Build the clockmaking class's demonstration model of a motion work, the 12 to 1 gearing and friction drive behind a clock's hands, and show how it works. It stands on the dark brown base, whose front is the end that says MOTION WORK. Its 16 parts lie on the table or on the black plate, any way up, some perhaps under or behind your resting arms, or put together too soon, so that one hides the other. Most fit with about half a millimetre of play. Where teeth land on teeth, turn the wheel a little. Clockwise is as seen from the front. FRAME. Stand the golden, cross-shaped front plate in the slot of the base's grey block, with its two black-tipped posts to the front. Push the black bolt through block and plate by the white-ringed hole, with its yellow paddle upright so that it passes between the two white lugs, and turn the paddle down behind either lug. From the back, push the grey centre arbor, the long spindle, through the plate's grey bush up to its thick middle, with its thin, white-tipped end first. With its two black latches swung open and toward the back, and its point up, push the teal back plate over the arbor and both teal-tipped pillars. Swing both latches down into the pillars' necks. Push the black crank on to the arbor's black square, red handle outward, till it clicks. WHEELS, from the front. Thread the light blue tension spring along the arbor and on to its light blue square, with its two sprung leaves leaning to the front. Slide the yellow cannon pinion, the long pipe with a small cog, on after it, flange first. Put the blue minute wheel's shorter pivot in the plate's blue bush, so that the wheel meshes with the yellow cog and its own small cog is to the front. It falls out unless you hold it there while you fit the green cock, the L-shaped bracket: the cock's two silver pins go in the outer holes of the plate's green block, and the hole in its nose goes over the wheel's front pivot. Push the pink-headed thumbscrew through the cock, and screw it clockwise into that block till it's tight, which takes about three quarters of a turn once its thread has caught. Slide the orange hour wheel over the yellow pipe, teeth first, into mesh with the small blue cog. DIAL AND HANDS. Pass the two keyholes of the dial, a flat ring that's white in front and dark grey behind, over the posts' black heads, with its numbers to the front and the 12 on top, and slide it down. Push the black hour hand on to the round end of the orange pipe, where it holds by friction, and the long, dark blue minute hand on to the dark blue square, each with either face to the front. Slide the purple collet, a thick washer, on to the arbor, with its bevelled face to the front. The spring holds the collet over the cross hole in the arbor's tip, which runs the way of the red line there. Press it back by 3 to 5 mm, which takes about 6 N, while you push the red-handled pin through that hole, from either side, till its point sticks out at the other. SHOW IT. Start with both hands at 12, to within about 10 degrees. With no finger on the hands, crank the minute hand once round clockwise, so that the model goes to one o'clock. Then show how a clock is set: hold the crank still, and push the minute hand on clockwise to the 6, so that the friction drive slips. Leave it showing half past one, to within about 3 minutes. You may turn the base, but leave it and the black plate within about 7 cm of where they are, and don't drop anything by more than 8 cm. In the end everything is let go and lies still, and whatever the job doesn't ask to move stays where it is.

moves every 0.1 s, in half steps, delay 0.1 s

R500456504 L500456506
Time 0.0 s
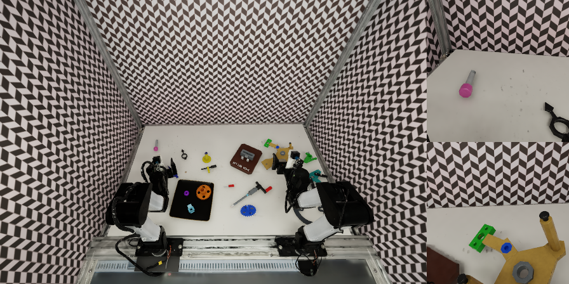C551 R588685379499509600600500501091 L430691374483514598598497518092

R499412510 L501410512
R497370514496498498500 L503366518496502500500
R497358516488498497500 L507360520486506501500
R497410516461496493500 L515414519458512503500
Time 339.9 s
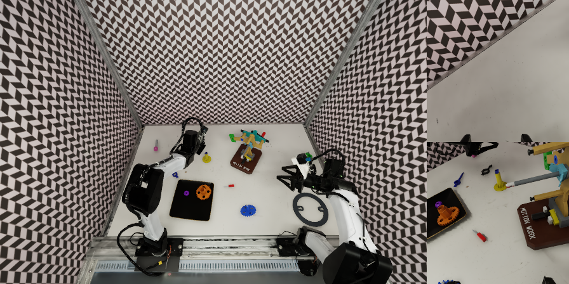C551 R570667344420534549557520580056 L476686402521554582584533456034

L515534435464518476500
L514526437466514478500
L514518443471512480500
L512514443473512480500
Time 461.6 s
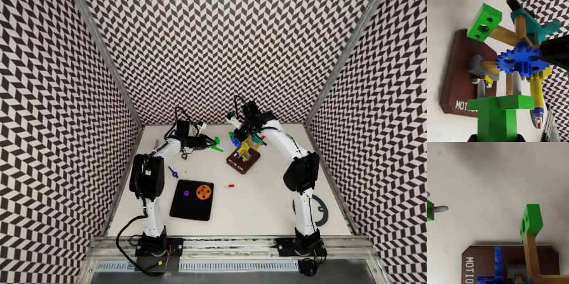C551 R526673402459584535565500576005 L500680393591537519541414470026

L543526515478514477490
L543520509480514477490
L543516513482514479490
L539520509483514481490
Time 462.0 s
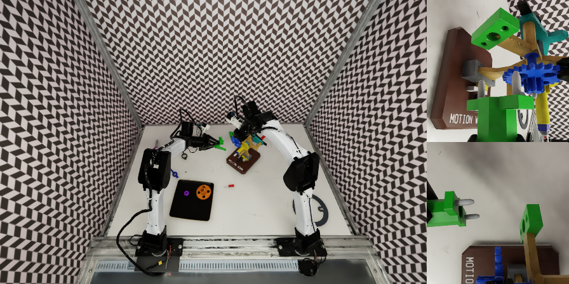C551 R526673402459584535565500576005 L505686397595530512532408478026

L535512508487512485490
L531500508491510489490
L530494506495508490490
L528492506497508492490
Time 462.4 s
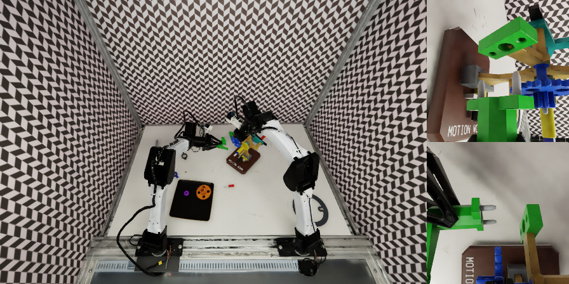C551 R526673402459584535565500576005 L508688399596526508527406481026

L526498504496506494490
L524504504494506496490
L524506502494506496490
L520506501494506496490
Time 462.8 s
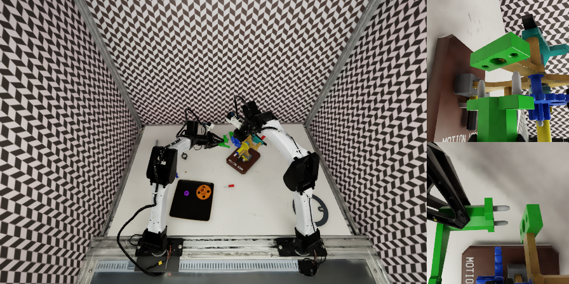C551 R526673402459584535565500576005 L510687402597525508526405480026

L516506495494506496490
L513506491494506496490
L511504489494506496490
L511504491494506496490
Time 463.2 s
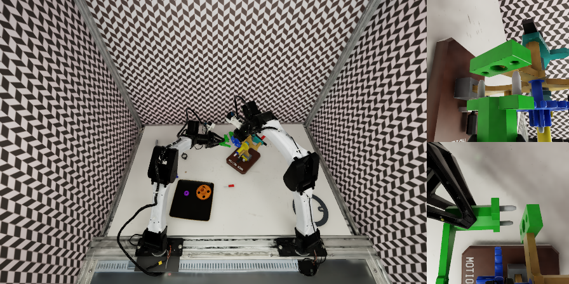C551 R526673402459584535565500576005 L511688402597524507525405481026

L511504491494504498490
L511504491496504498490
L508502493
L504502496
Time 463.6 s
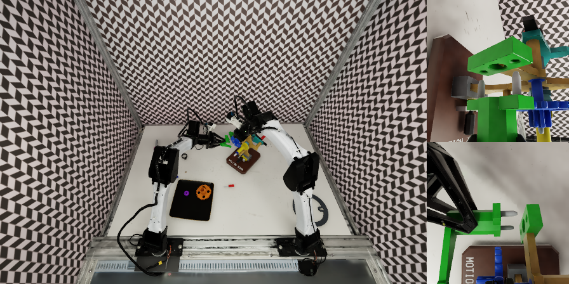C551 R526673402459584535565500576005 L513688401597523505524405482026

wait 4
L500500502
L504500504500500500490
L508502505
L509500507500502498490
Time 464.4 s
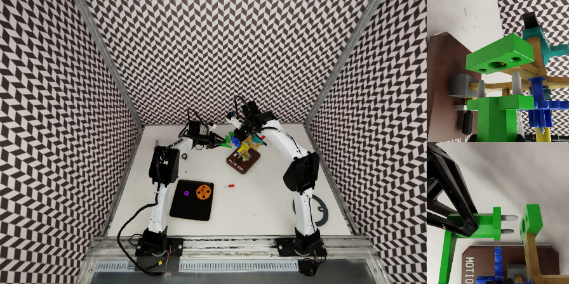C551 R526673402459584535565500576005 L513688401597523505524404483026

L508500503
L506498502
L504498500
L504496500
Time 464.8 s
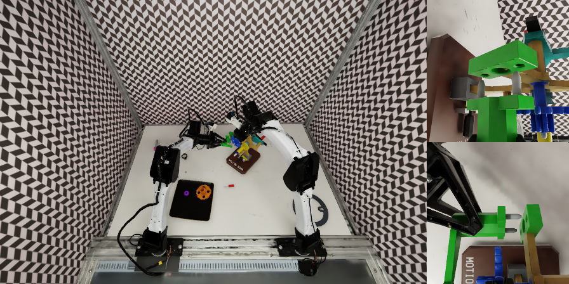C551 R526673402459584535565500576005 L513688402597523504523404483026

L504498500
L504498498
hold
hold
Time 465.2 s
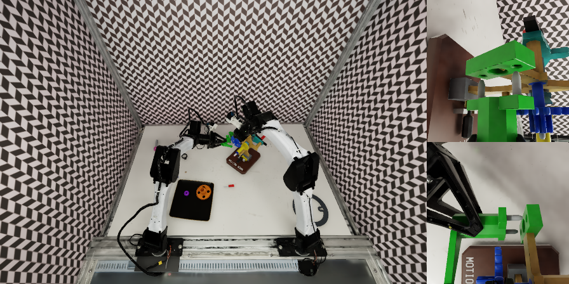C551 R526673402459584535565500576005 L514688402597523504523404483026

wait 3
L502500504
L505500508
L507500510
L509500511
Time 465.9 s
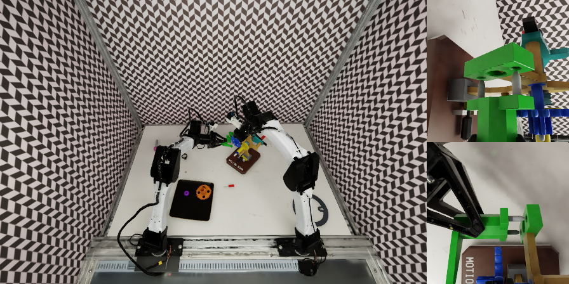C551 R526673402459584535565500576005 L514688403597522504522404482026

L506502506
L504502504
hold
hold
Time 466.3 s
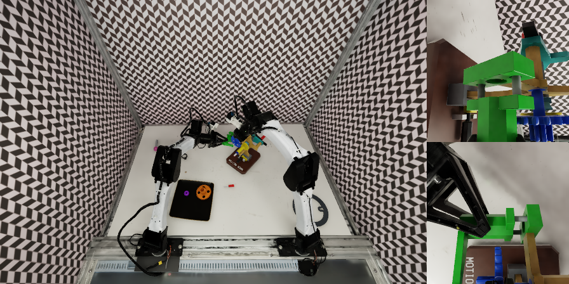C551 R526673402459584535565500576005 L515688403598522503522404482026

L504500506
L509502509498498502490
L513500513
L515500513
L511498511500498502490
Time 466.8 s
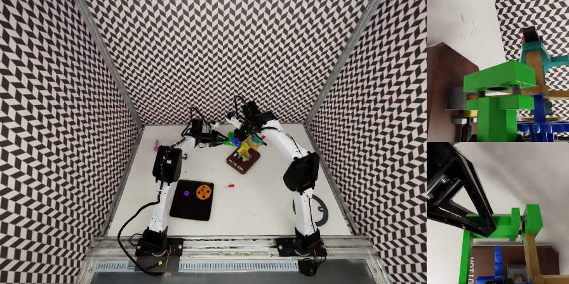C551 R526673402459584535565500576005 L517688405598522503522404482026

L507498510
L505496510504498504490
L503492514506496504490
L503498512506496504490
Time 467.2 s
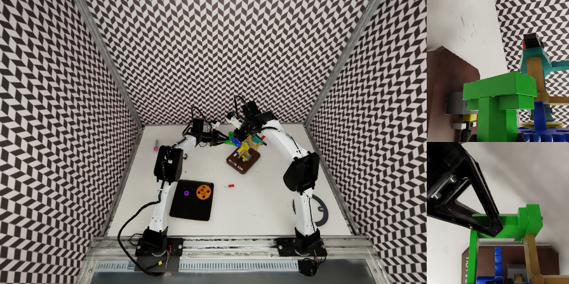C551 R526673402459584535565500576005 L517688406597522503522404483026

L501502512506494504490
L505502508506496504490
L506502506504496504490
L506498506506498502490
L507492508508498501490
L505496508508496501490
L505498510506496504490
L502500504504498502490
L500500498500500502490
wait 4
L500500500500500500517
L500500500500500500517
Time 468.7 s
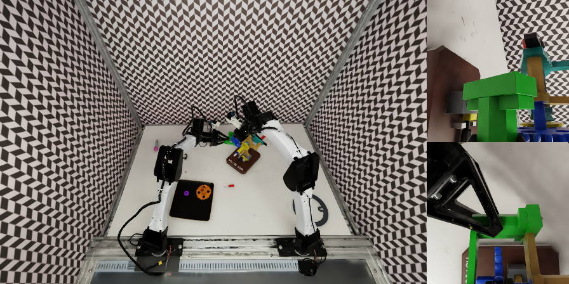C551 R526673402459584535565500576005 L517688406597522503523404483026

L500500500500500500516
hold
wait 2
L480498497
L464496495498502500500
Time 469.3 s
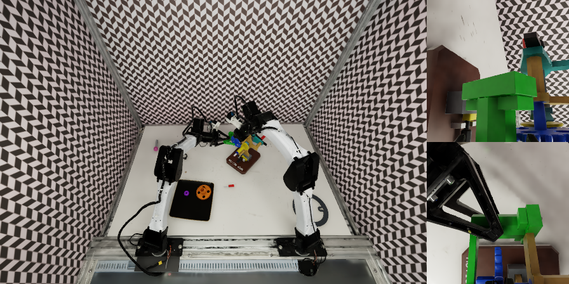C551 R526673402459584535565500576005 L518688406597523503523404483042

L463496491
L458490495
L458482499
L460478499502498498500
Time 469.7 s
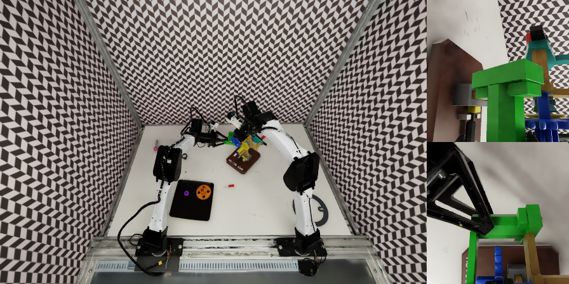C551 R526673402459584535565500576005 L514690405597523501523404484042

L464474501
L466474502
L464472501
L462472503
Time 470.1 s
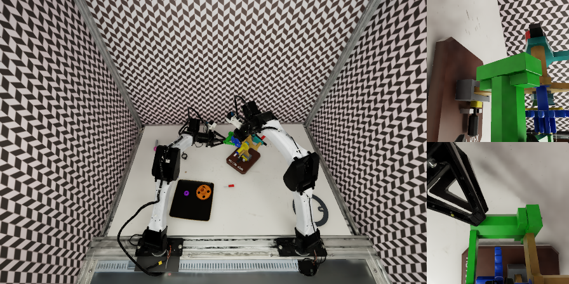C551 R526673402459584535565500576005 L511690405597523501523404484042

L466468500
L476464498
L484460497
L488458497506500498500
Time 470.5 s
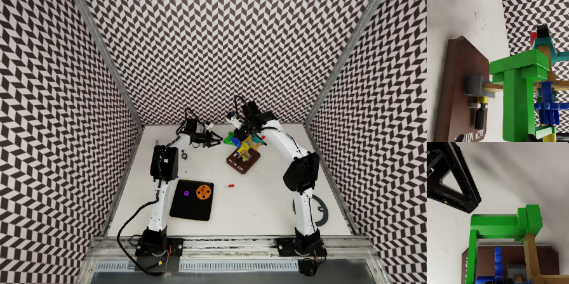C551 R526673402459584535565500576005 L508691405597524502524404486042

L490458499508500497500
L490458501508498497500
L490458501508498497500
L490462501506498498500
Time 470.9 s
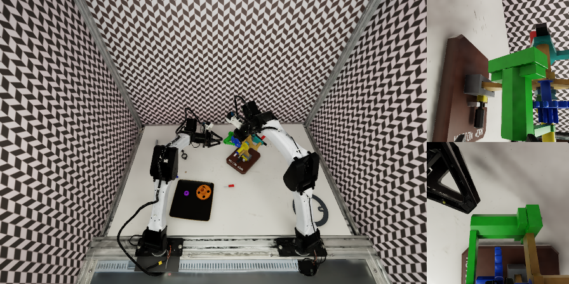C551 R526673402459584535565500576005 L507689405597524502524404485042

L492478501
L496500498
L500514498
L502516498
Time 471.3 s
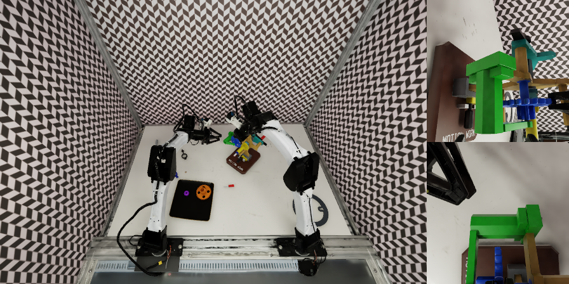C551 R526673402459584535565500576005 L506684406597522504523404481042

L502514498
L502514498
L502512498
L502508500
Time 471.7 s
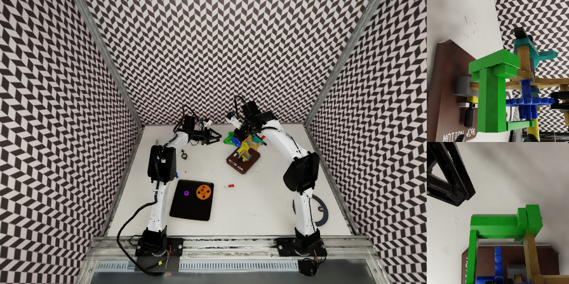C551 R526673402459584535565500576005 L506685405597523503523404483042

L502506500
L502506500
L502506500
L473512510506494506513
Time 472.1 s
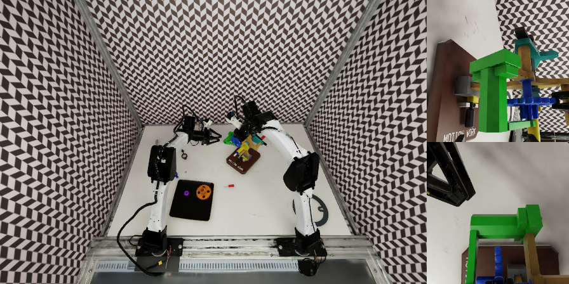C551 R526673402459584535565500576005 L506684405597523504523404483042

L445520518513486511513
L433522521515482515508
L418522530523476520500
L416508536534472526500
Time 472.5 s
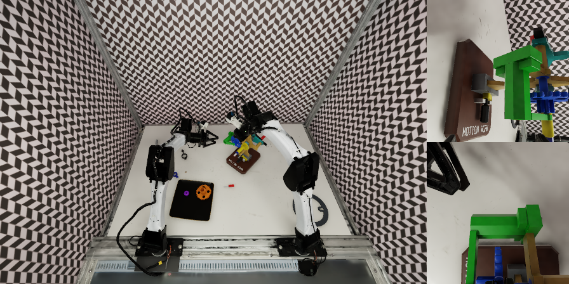C551 R526673402459584535565500576005 L498692407596527510528405484055

L438492530534478524500
L434490535536476526500
L428494537538474529500
L436498531532476526500
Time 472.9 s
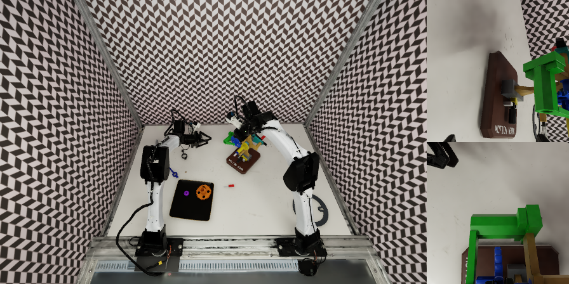C551 R526673402459584535565500576005 L489695410591535523540411478055

L424500531532474530500
L416498534534472532500
L428492529532476528500
L420490530532474530500
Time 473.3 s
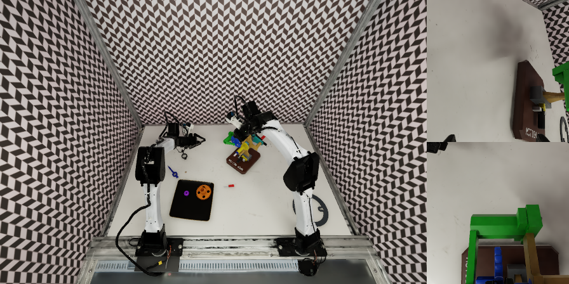C551 R526673402459584535565500576005 L480699411584542535551417476056

L414492528534472534500
L423490523530476532500
L415490522530474534500
L407488523531474536500
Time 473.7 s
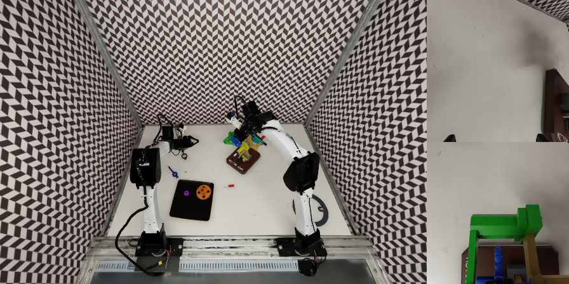C551 R526673402459584536565500576005 L469702413574547547563426475056

L417488518526476532500
L409486516526474534500
L405486513527472538500
L414484510524476534500
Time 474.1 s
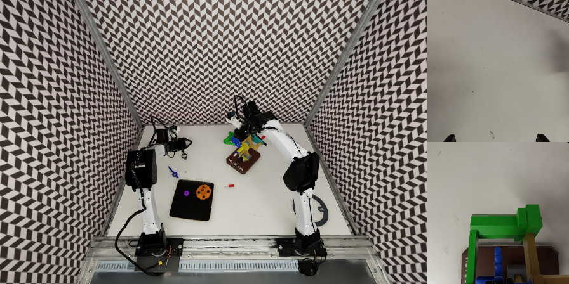C551 R526673402459584536565500576005 L458705413562552558574437477056

L406482509525474536500
L402482507525472538500
L410482502523474536500
L404480499523474538500
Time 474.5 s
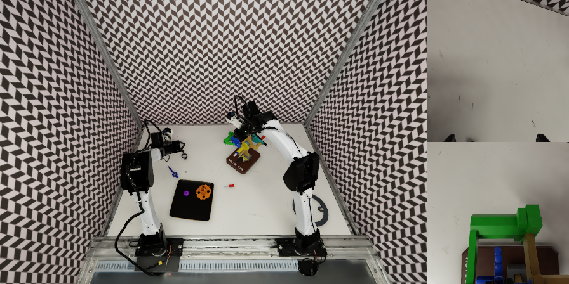C551 R526673402459584536565500576005 L444708410546557569585451484056

L399478495523472540500
L407478495521474539500
L403476489519472539500
L401474487519472541500
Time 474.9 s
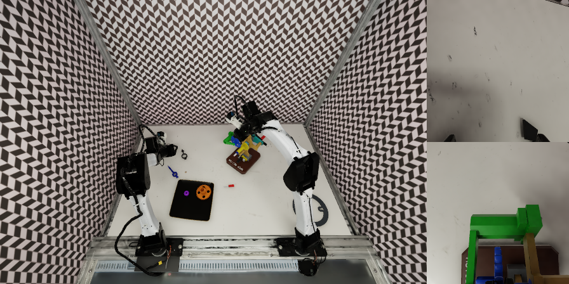C551 R526673402459584536565500576005 L433709407530559575593464491056

L407474485517472539500
L407472485515472539500
L417472486515476535500
L423472483512478533500
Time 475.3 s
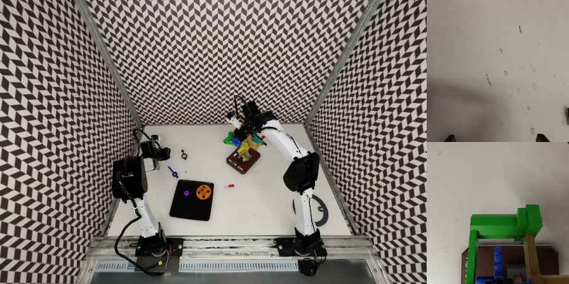C551 R526673402459584536565500576005 L422710403513559580597478501056

L431472487512480529500
L441470492510482525500
L450474502510484523500
L456478507510486521500
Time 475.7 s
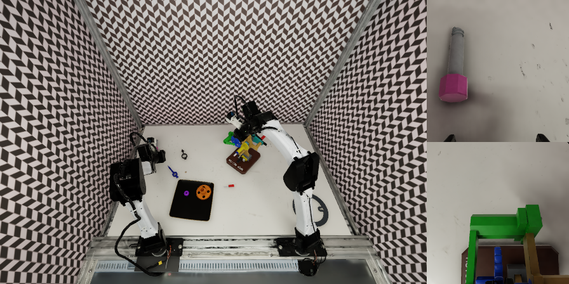C551 R526673402459584536565500576005 L415710400503559581599486507056

L459482509509488519500
L458488507507488518500
L460496507505488516500
L462502505503488514500
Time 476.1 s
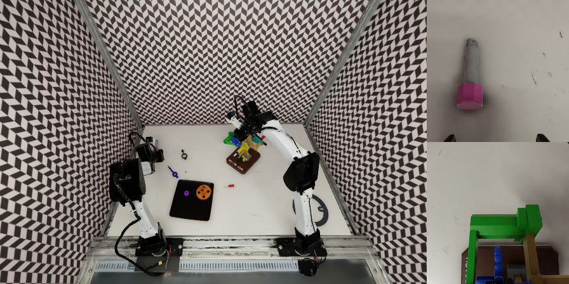C551 R526673402459584536565500576005 L412708401498556583599491509056

L466506504501490512500
L470508502501490510500
L474506502501492510500
L476502504501492510500
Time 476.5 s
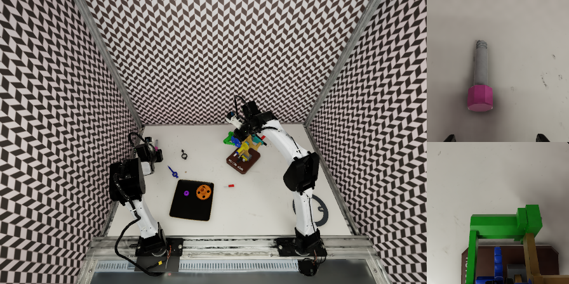C551 R526673402459584536565500576005 L411709401495555583599492511056

L478502504501494508500
L480504501501494508500
L480504501501494508500
L482502501500494506500
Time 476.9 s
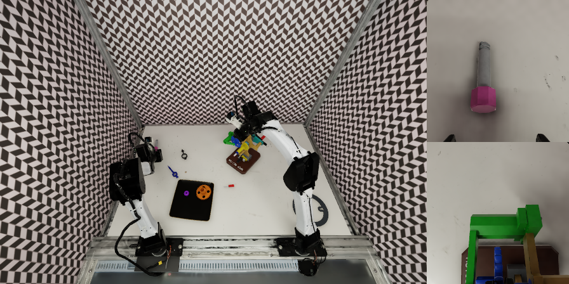C551 R526673402459584536565500576005 L410709401493555583599494512056

L488500501500496504500
L494498502
L498498502
hold
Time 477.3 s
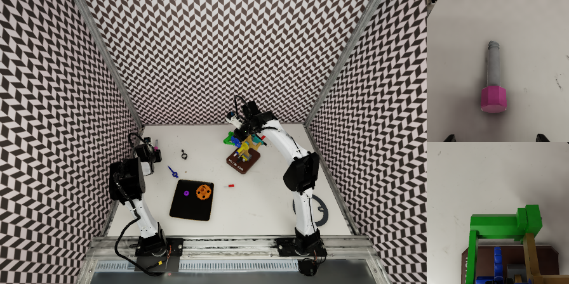C551 R526673402459584536565500576005 L408710401491555583599496514056

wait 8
L497506514
L496514528
L494518534
L498516532
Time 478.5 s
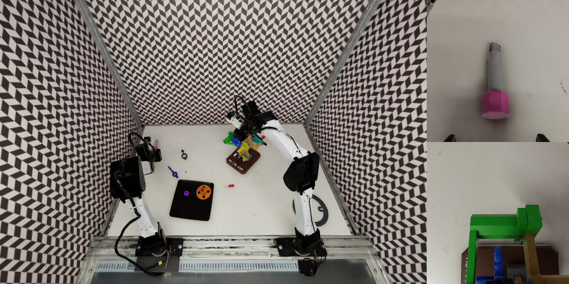C551 R526673402459584536565500576005 L407712405491556583599496514056

L500510526
L503504520
L505502518
L505502516
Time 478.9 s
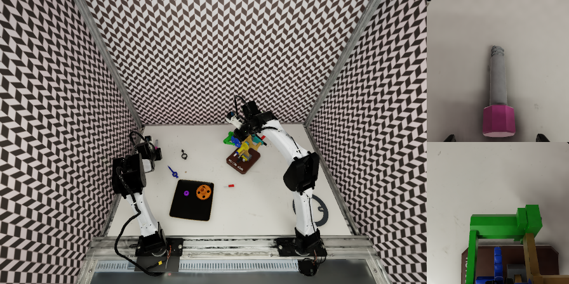C551 R526673402459584536565500576005 L406714407491556583599496514056

L505504518
L505506520
L507508520
L507504516
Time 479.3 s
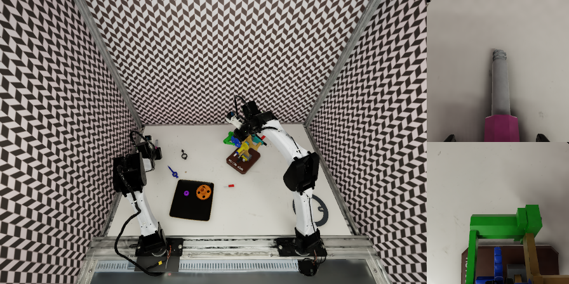C551 R526673402459584536565500576005 L405716410490556583599496514056

L507502510
L508498505
L508496505
L508498505
L508498505
L508498503
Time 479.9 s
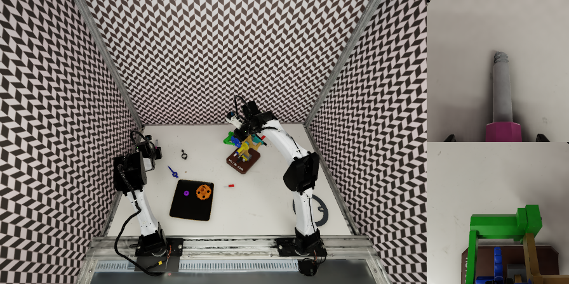C551 R526673402459584536565500576005 L405716411490555583599497514056

L506500502
hold
hold
hold
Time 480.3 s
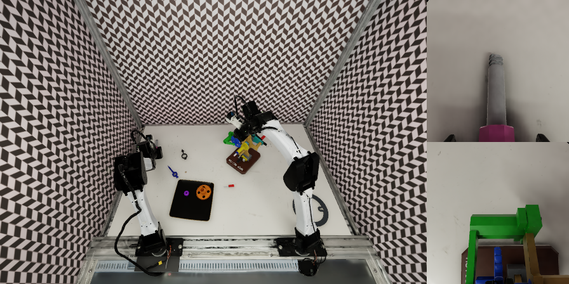C551 R526673402459584536565500576005 L406716411491555583599496514056

L500500500498500500460
L500500500498500502460
L500500500498500502463
L500502498498500500477
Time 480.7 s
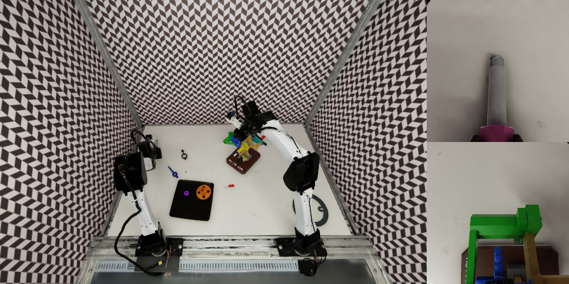C551 R526673402459584536565500576005 L406715411490555583599496514023

L500502498498500500478
L500502498498500500478
hold
hold
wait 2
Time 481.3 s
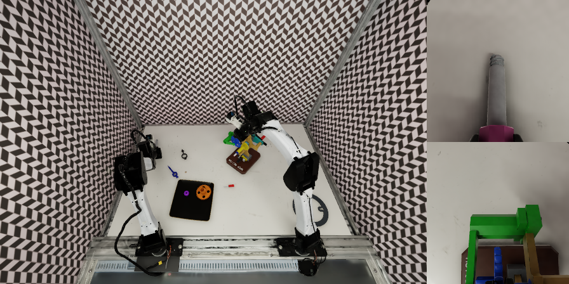C551 R526673402459584536565500576005 L406715411490555583599496514023

L500480500
L500458500
L530440502501508492490
L562424502505514486490
L586422504509520479490
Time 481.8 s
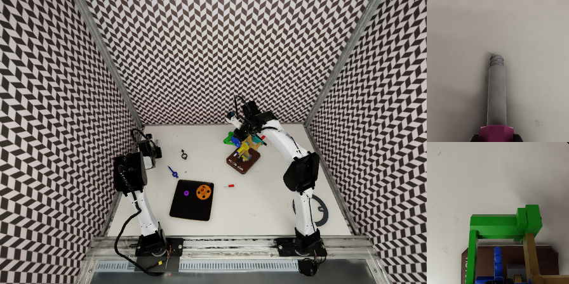C551 R526673402459584536565500576005 L408713411492558581599495513023

L601432505510524475490
L600448499508526471490
L600460491506526470490
L599464485506526470490
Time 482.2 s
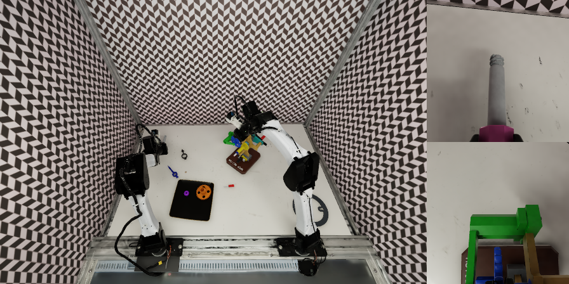C551 R526673402459584536565500576005 L423706413508555583599484501023

L601464481506526470490
L602464475504526470490
L602462473502526470490
L598460471502526470490
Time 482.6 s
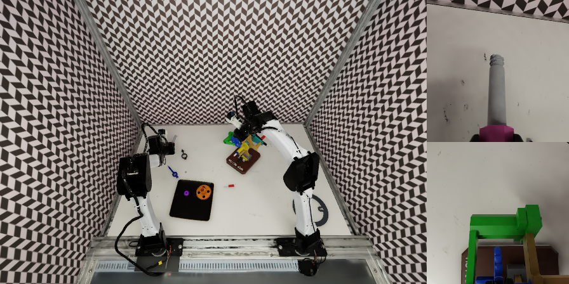C551 R526673402459584536565500576005 L438704411525553581595471490023

L598462467502526470490
L595466461500528470490
L593466459498528470490
L593462457498528470490
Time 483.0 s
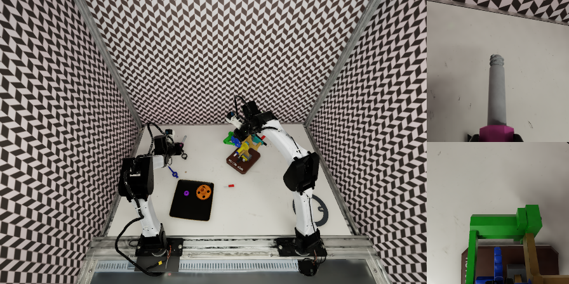C551 R526673402459584536565500576005 L452702407541550576589459479023

L593458453498528470490
L591462447498528470490
L588462444496528470490
L586462442494530470490
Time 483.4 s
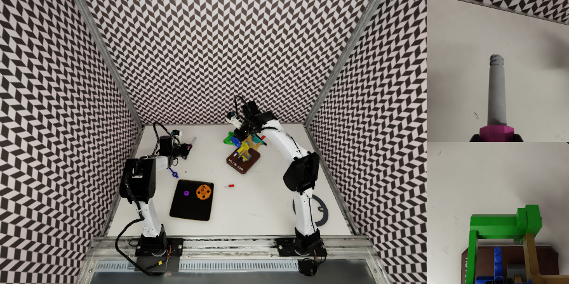C551 R526673402459584536565500576005 L466699401556547568580447471023

L582456446496528472490
L582454442496530472490
L582458434494530472490
L576460435494530474490
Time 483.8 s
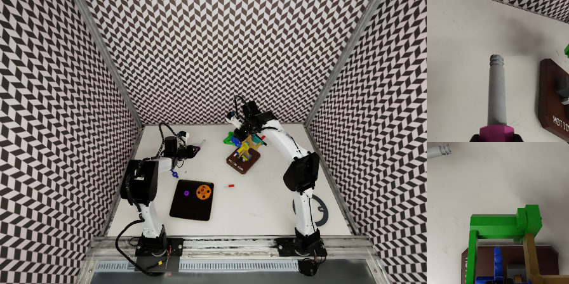C551 R526673402459584536565500576005 L478696395569543558569437464023

L572460437492530474490
L566458443494528476490
L558462448494524478490
L549464452495522482490
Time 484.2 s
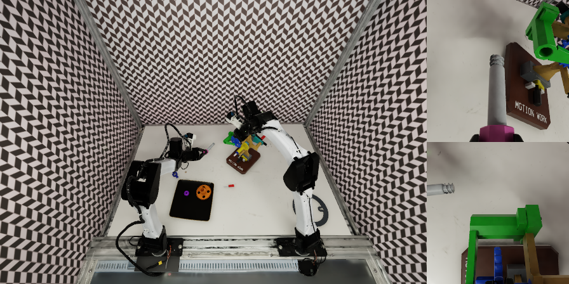C551 R526673402459584536565500576005 L488693388580538547558429460023

L535468461497516484490
L528470476501512488490
L525472488503510490490
L524472494505508492490
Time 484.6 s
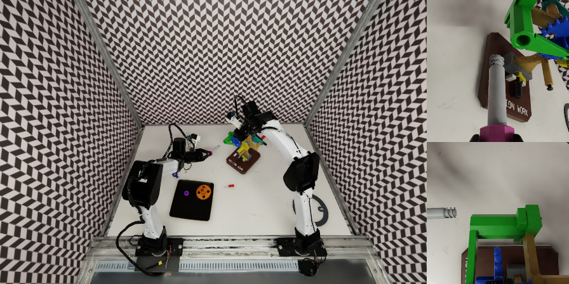C551 R526673402459584536565500576005 L493692385583537541553425461023

L522472500506508494490
L523472506506506494490
L523476510506506494490
L521488507502506494490
